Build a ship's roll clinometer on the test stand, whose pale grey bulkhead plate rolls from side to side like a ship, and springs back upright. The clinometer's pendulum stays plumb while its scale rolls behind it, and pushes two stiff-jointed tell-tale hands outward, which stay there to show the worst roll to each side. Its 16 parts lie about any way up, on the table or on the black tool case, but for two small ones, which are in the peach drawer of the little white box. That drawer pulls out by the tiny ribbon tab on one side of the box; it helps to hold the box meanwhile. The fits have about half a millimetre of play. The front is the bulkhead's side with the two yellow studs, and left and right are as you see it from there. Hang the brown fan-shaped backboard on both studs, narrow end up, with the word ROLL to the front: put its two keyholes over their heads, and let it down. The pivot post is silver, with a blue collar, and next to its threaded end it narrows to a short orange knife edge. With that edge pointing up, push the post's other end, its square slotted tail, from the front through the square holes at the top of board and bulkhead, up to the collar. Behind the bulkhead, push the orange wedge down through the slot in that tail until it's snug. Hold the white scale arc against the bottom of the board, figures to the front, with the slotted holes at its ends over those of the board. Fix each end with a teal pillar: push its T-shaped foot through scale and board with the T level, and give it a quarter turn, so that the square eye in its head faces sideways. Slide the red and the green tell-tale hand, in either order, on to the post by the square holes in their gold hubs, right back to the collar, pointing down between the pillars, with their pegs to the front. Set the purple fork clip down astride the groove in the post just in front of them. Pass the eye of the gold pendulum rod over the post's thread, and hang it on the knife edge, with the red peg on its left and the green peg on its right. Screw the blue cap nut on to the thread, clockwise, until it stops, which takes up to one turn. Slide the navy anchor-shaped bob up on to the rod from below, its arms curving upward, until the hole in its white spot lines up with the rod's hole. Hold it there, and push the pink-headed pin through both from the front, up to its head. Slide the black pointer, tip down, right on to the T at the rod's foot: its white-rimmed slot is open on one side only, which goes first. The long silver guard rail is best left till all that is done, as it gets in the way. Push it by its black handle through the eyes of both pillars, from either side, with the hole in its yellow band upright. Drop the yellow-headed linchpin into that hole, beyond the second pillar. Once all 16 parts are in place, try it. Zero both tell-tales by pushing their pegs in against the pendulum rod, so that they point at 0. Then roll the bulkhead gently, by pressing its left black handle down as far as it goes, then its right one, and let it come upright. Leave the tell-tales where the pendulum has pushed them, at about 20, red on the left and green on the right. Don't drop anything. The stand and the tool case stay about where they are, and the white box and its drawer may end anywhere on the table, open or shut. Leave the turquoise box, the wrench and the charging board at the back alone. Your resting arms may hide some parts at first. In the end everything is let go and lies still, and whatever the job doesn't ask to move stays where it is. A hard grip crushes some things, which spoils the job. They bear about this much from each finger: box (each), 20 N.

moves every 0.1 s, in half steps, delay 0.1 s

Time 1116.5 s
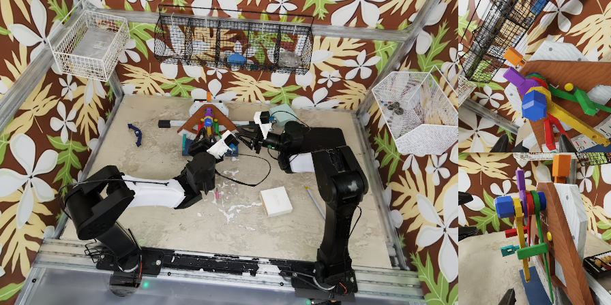C556 R511675394405498531530508595034 L485663382498501600561579501043

hold
hold
hold
hold
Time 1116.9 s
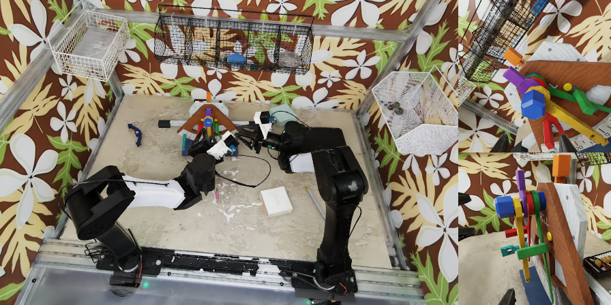C556 R511675394405498531530508595034 L485663382499500600562579501043

hold
hold
R497504492498504498500 L484508505498496498500
R495508486496508496500 L471512508495494492500
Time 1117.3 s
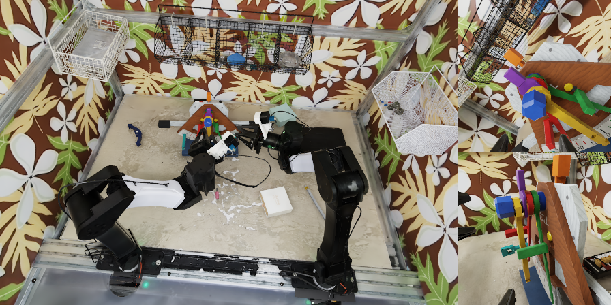C556 R510675394405498531530508595034 L485663382499500600561579501043

R490518471489518491500 L445524514491488483500
R487520461487526487500 L425530520488482475500
R487506461491528487500 L423534520486482473500
R491502467495532484495 L423542520484482471500
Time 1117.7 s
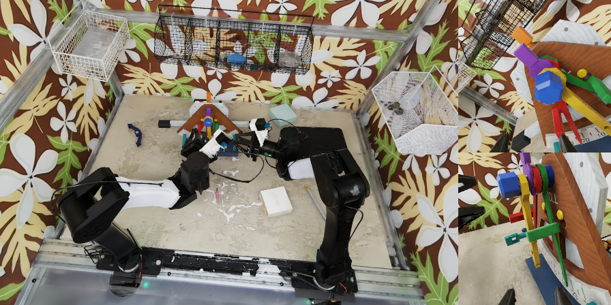C556 R507681387407506537537515592034 L475665384491504599568573504043

R496514470491536483495 L423548518481484469500
R500522472489536483500 L429550518482486471500
R500524472487538483500 L429552516481486469500
R500524472486540481500 L429554516479486470500
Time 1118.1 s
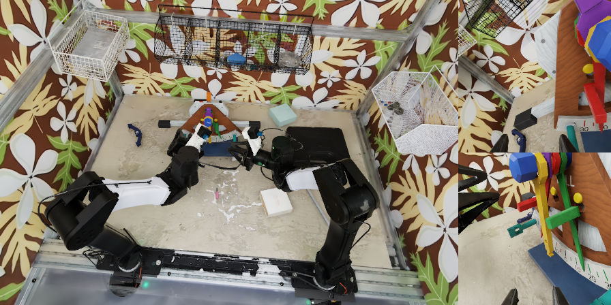C556 R504684380414516548550518585029 L463670387481511598577563508043

R504522472489538483500 L433552515480486472500
R504522472487538483500 L431552516479486470500
R508524471485540483500 L429556516479486468500
R508524473485540485500 L433552513481488469500
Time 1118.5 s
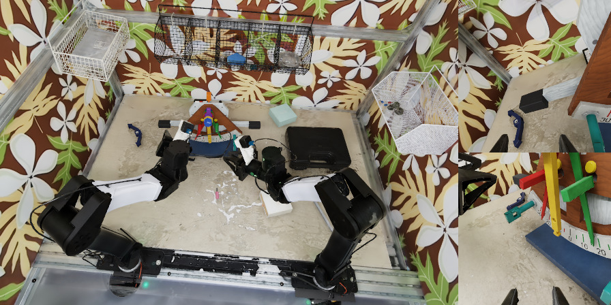C556 R501689374423527558563517575029 L450675390474521594585552511043

R510524471485540485500 L431552514481486467500
R512526471483542485500 L431552514479488468500
R514524473483542485500 L435550511479488470500
R514526469483542485500 L437548515481486467500
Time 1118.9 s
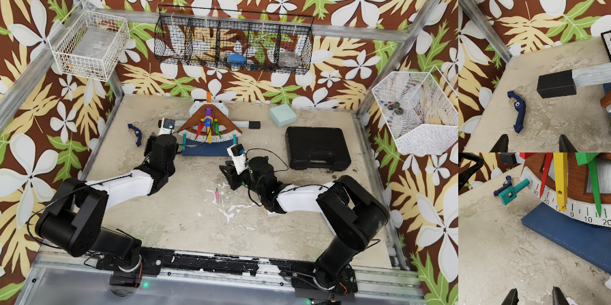C556 R498693367435539565575517564029 L437682392469533589590541516043

R515526467483544483500 L439546521483486465500
R516520473485542485500 L446538524485486467500
R512514471487544487500 L451544538483484465500
R510508473487546487500 L458552548483482463500
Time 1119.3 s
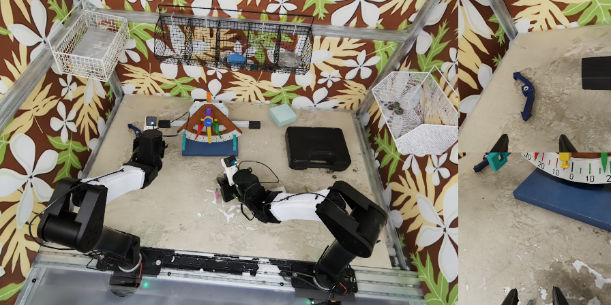C556 R497700359450552570585514551029 L426687395466543584593530523043

R508506477489542489500 L464550547483484467500
R510516475487542487500 L466556549485482467500
R516530473485544483500 L466558553485480467500
R518536470484542481500 L468554553485480469500
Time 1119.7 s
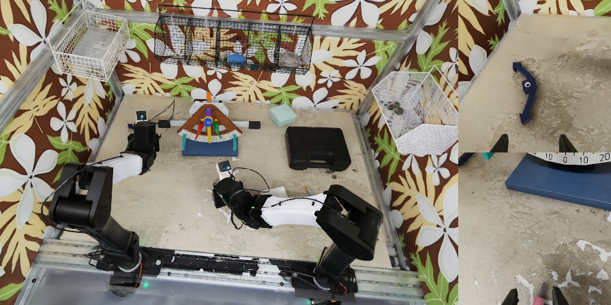C556 R494701353464558573593512536029 L420695403465553577593518531043

R515534467484540481500 L468552549486478471500
R520530470488538481500 L471548542488480473500
R522526474491536483500 L473548538488482475500
R524522478493532483500 L474546530486484477500
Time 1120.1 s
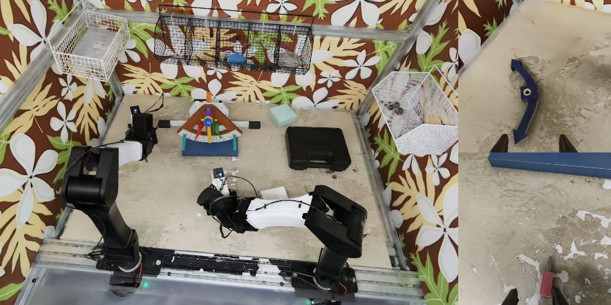C556 R492706347478566571597508522029 L415700411464560571592508539043

R525516486495526486500 L482538520488486481500
R523510492497522488500 L483532515489488485500
R522506494499518490500 L485530513491490487500
R518502495501516490500 L483532513491490489500
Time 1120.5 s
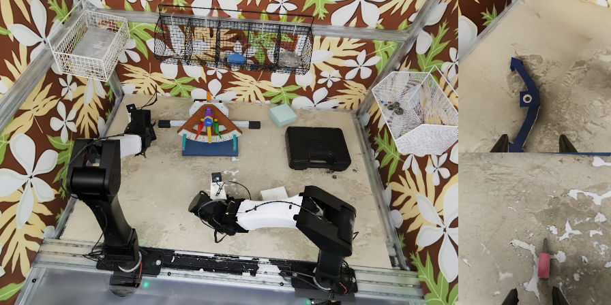C556 R493709344488570570599504513029 L413703414465564568590503544043

R514502495501514492500 L483532511491490489500
R514500497503512492500 L485530511489492489500
R514500499503512492500 L485528513491492489500
R514500499503510492500 L485526511491492491500
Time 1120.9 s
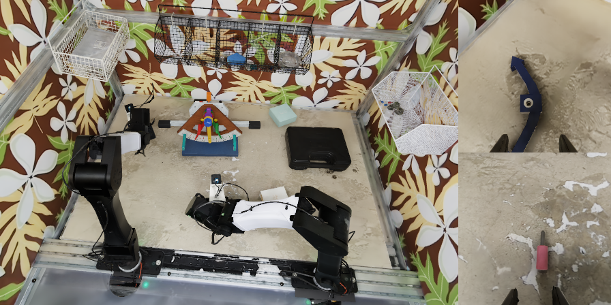C556 R493709343491572569600503509029 L411705416465566566589501546043

R512498501503508492500 L488524505491492493500
R512496503504508494500 L490522501491494493500
R512494505505506494500 L492520501492496495500
R510494505505506494500 L492518501494496495500
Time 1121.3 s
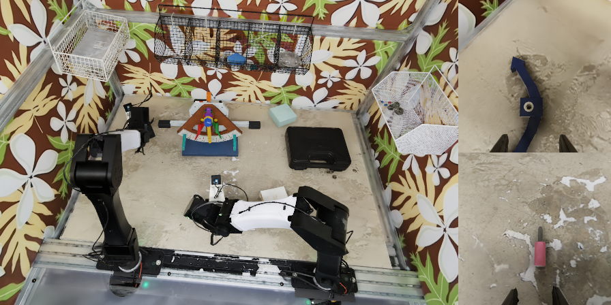C556 R493710342493573569600502508029 L411706416465568565588500548043

R510494505505506494500 L492518503494496496500
R508496505506504496500 L494516500494496496500
R506498504 L496512498
R504500502 L498504498
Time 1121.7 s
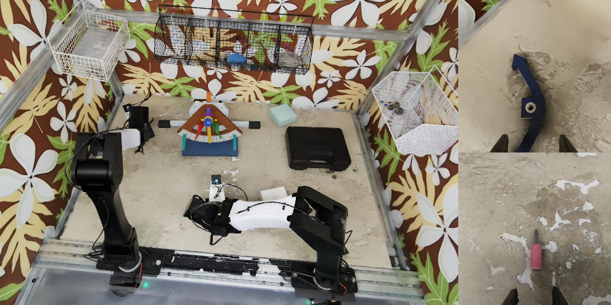C556 R494709343496571570600500506029 L410708417465570562587500549043

hold
hold
hold
hold
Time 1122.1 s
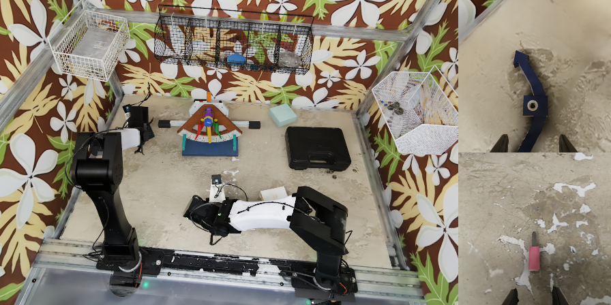C556 R494709343497570571600499505029 L410709416465571562587500549043

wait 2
R502506506 L497506508
R503510512 L493512517
R502522524 L488526525
R498528528 L484530529502502500500
R500528530 L488524527
R500526526 L490516527504504502500
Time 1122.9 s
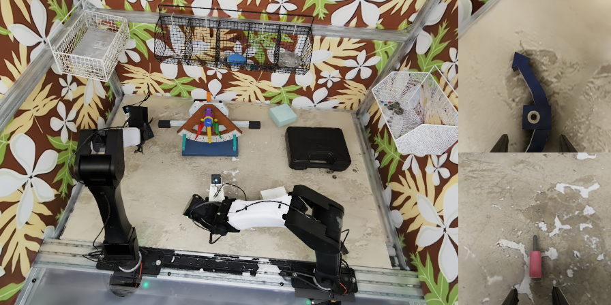C556 R494712346498570571600499504029 L407714419465572560586500551043

R496522522 L492508529506504502500
R496522520 L494506529506504504500
R497518514 L496506520504504504500
R497516514 L497504514502504504500
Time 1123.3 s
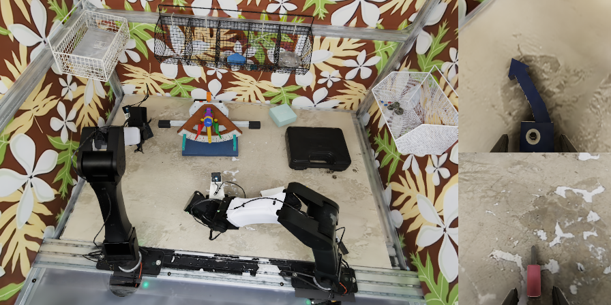C556 R494715349498570572600499504029 L406716422465571561586499550043

R497516512 L497502512
R497520514 L495502514
R499518514 L495502512
R499516510 L499502510
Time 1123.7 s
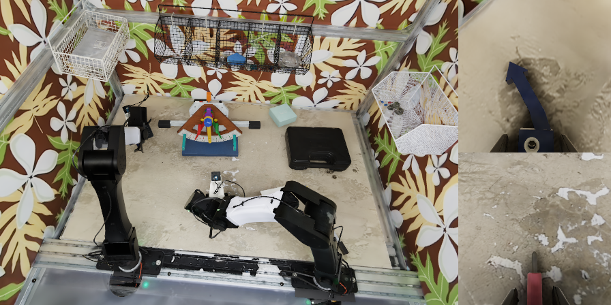C556 R494716351498570572600499504029 L406717423465571561586499550043

R499512510 L501500508
R498510506 L501498508
R498510504 L501498508
R500510504 L500498506
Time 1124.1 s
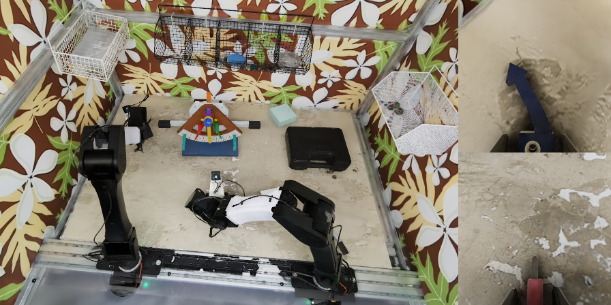C556 R494717352497569572600499505029 L405717424465571561587499550043

R500508504 L500498506
R500508504
R500508502
R500506500
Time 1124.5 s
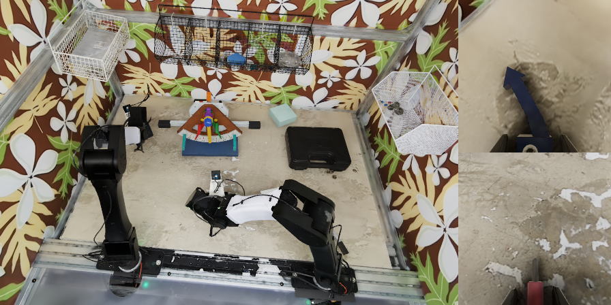C556 R494717352496570571600500505029 L406717424465570562587500549043

R500504498
hold
hold
hold
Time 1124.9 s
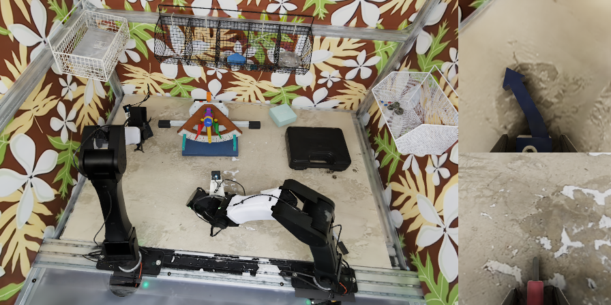C556 R494718352496571570600499506029 L406717424465570562587500549043

R500498502500502500471 L500500498500500498460
R500498500500502500471 L500500498500500498460
R500498500500502500489 L500500498500500500475
R500498500500502500490 L500500498500500500475
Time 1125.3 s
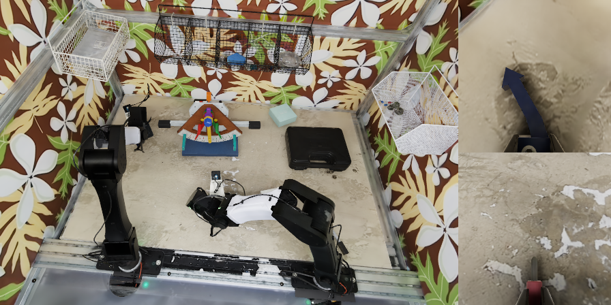C556 R494718352496571570600499506011 L406717424466570562587500549026

R500498502500502500490 L500500498500500500475
R500498500500502500490
hold
hold
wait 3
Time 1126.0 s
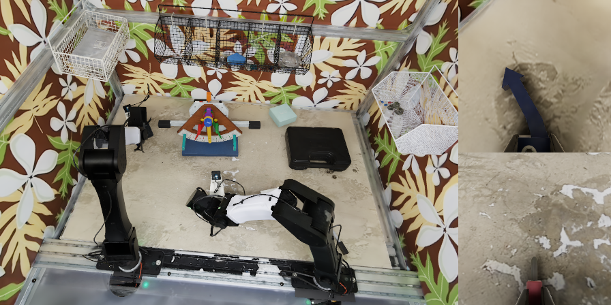C556 R494718352497571570600499506011 L406717424466570562587500549026

hold
R498490496 L504492496
R495482492502498500490 L507484493
R497464488502498504490 L515470483500504500490
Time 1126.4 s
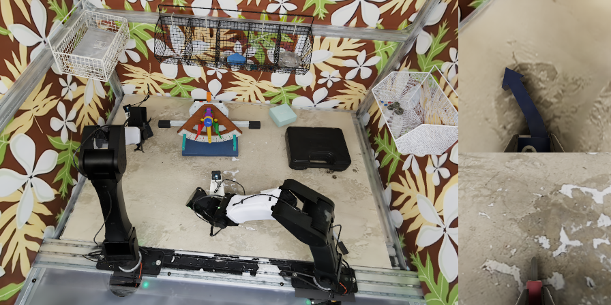C556 R494718352497572570600499505011 L406717424466570562587500549026

R497446488503500510490 L520454472500508500490
R496436502502500524490 L527452458500524500490
R493428519503500538490 L530448453502536502490
R490434531502500552490 L537452457506548502490
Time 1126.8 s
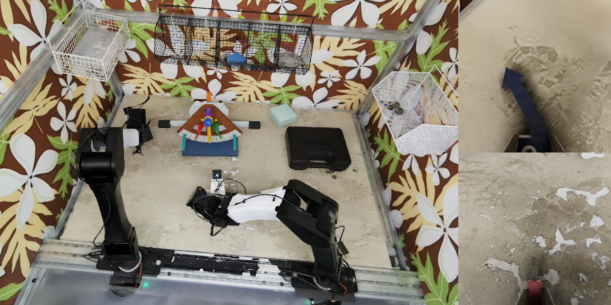C556 R494713351494571570600504505011 L409717417472574561591501541026

R489446539501500558490 L539452467512552503490
R481452542501498562490 L542454475514556503490
R471446540501496566490 L546454476516560503490
R465440539503494568490 L548454478516560501490
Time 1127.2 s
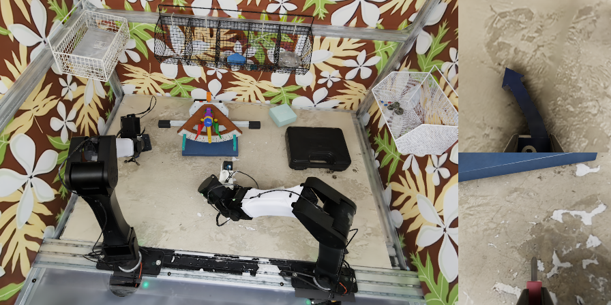C556 R496710358481569569597526501011 L413716407488576564598500518026

R463432539506494570490 L548454478516558501490
R463430539506492570490 L548456476518560501490
R465426539506492572490 L550456472518562501490
R465422539508492572490 L552458470518564501490
